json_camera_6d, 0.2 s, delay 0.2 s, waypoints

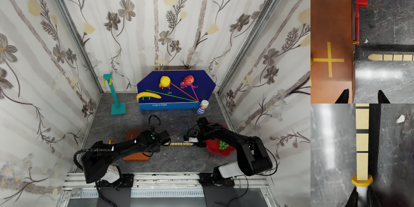R 278 289 905, -26 60 75, -2 -78 62, 13. L -20 282 817, -2 39 92, 100 0 2, 42. Camera 912, 1 -63 -78
{"right": {"position": [0.278, 0.289, 0.905], "rotation": [-0.965, -0.151, -0.213, -0.016, -0.782, 0.623], "gripper": 0.013}, "left": {"position": [-0.020, 0.282, 0.817], "rotation": [-0.006, -0.922, 0.388, 1.000, 0.003, 0.024], "gripper": 0.042}}

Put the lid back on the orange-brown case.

{"right": {"position": [0.269, 0.290, 0.903], "rotation": [-0.966, -0.144, -0.216, -0.023, -0.780, 0.625], "gripper": 0.000}, "left": {"position": [-0.020, 0.282, 0.817], "rotation": [-0.006, -0.919, 0.393, 1.000, 0.005, 0.028], "gripper": 0.043}}
